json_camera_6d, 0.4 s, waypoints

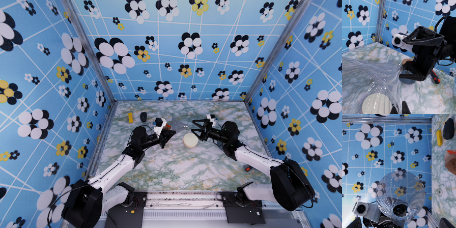R 126 69 765, -90 -31 29, 3 63 77, 78. L 12 97 731, 90 -28 33, 43 52 -74, 4. Camera 895, 0 -62 -78
{"right": {"position": [0.126, 0.069, 0.765], "rotation": [0.428, -0.707, 0.563, 0.032, 0.635, 0.772], "gripper": 0.078}, "left": {"position": [0.012, 0.097, 0.731], "rotation": [-0.035, -0.807, -0.589, 0.430, 0.520, -0.738], "gripper": 0.004}}

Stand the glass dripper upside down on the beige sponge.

{"right": {"position": [0.110, 0.073, 0.763], "rotation": [0.435, -0.704, 0.562, 0.041, 0.639, 0.768], "gripper": 0.078}, "left": {"position": [0.012, 0.098, 0.732], "rotation": [-0.031, -0.810, -0.585, 0.433, 0.517, -0.739], "gripper": 0.000}}
